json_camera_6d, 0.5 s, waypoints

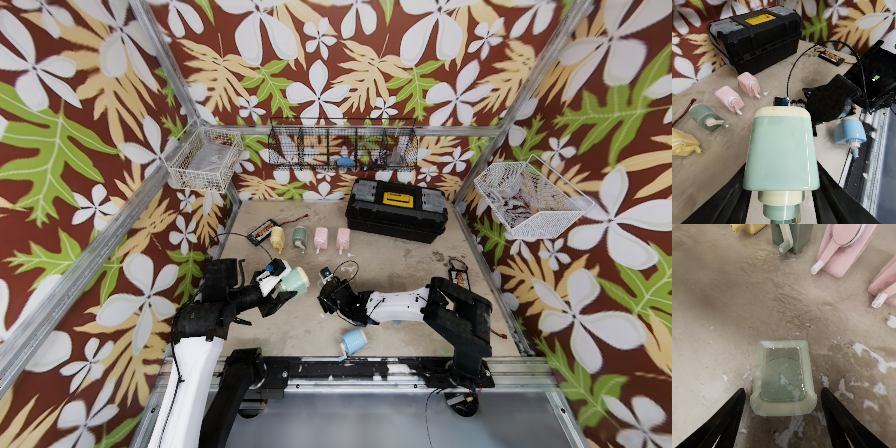R -23 252 790, -38 1 93, 82 -46 34, 76. L -135 176 595, 68 -2 74, 57 64 -51, 54. Camera 795, 0 -63 -78
{"right": {"position": [-0.023, 0.252, 0.790], "rotation": [-0.424, -0.890, -0.167, 0.823, -0.456, 0.338], "gripper": 0.076}, "left": {"position": [-0.135, 0.176, 0.595], "rotation": [0.461, -0.769, -0.442, 0.574, 0.638, -0.512], "gripper": 0.054}}

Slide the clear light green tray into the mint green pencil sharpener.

{"right": {"position": [-0.029, 0.248, 0.798], "rotation": [-0.419, -0.890, -0.178, 0.814, -0.455, 0.361], "gripper": 0.076}, "left": {"position": [-0.135, 0.176, 0.596], "rotation": [0.461, -0.770, -0.442, 0.574, 0.638, -0.512], "gripper": 0.013}}
